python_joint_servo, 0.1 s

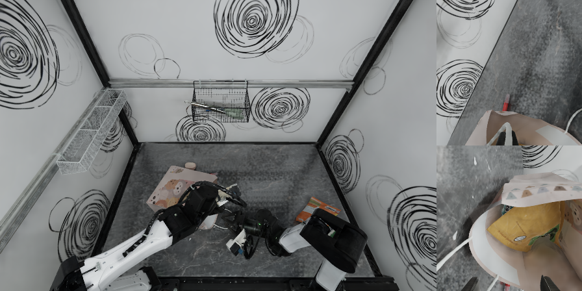R joints 45 103 23 62 -23 -91, 230 27 87, 33 90 -29, 18 24 95, 50. L joints -50 69 53 -15 -18 36, 287 56 248, 77 -41 -49, -64 -44 -63, 1. Camera -75 64 892, 67 0 -74, 0 -100 1
right.servo_j([0.793, 1.791, 0.404, 1.079, -0.407, -1.597])
right.gripper.move(0.050)
left.servo_j([-0.875, 1.199, 0.918, -0.262, -0.320, 0.629])
left.gripper.move(0.001)

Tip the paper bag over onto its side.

left.servo_j([-0.872, 1.196, 0.915, -0.256, -0.323, 0.638])
left.gripper.move(0.030)
